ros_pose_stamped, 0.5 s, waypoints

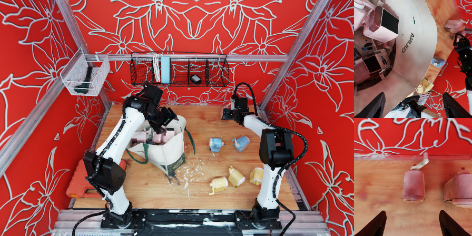R 575 -272 116, 75 1 -66, 1 -100 0, 71. L 350 96 270, 24 -52 -82, 44 -69 57, 77. Camera -135 67 880, 65 0 -76, 0 -100 0
right_pose: {position: {x: 0.5747, y: -0.2719, z: 0.1156}, orientation: {x: -0.911, y: -0.003, z: -0.413, w: 0.002}}
right_gripper: {position: 0.0712}
left_pose: {position: {x: 0.3497, y: 0.0959, z: 0.2699}, orientation: {x: 0.918, y: 0.256, z: 0.047, w: 0.299}}
left_gripper: {position: 0.0769}

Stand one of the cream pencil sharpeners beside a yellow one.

right_gripper: {position: 0.0721}
left_pose: {position: {x: 0.3335, y: 0.1100, z: 0.1698}, orientation: {x: 0.888, y: 0.404, z: -0.063, w: 0.208}}
left_gripper: {position: 0.0761}
